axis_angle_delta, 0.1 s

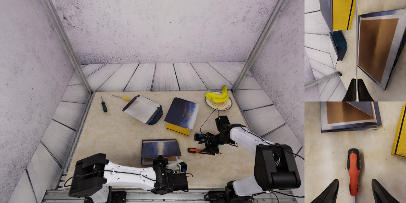R 245 -205 57, 5 54 -84, 100 -9 0, 55. L 163 30 123, 83 -2 -55, -55 -6 -83, 1. Camera -130 58 880, 66 1 -75, 0 -100 -2

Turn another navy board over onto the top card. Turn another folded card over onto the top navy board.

right position: 0.0 1.0 1.0; rotation: 0.96 0.01 0.27 5.2; gripper: 5.6
left position: -0.1 1.0 -1.1; rotation: 0.99 -0.15 0.00 3.4; gripper: 0.0
